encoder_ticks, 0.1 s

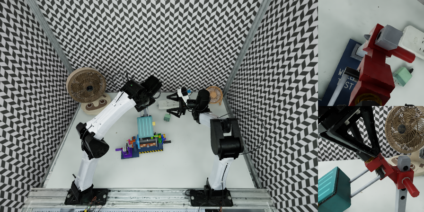R joints 4 110 66 50 -83 6, 409 -104 255, 4 100 0, 100 -4 0, 92. L joints -44 126 141 -83 -28 -73, 401 31 272, 56 9 -82, 50 -83 25, 43. Camera -114 -60 871, 64 1 -77, 1 -100 -1
2094,3294,2795,2622,1101,2114,92,1549,3477,3658,1098,1734,1215,43

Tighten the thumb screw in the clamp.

2094,3294,2795,2622,1101,2114,93,1552,3448,3603,1128,1741,1221,44
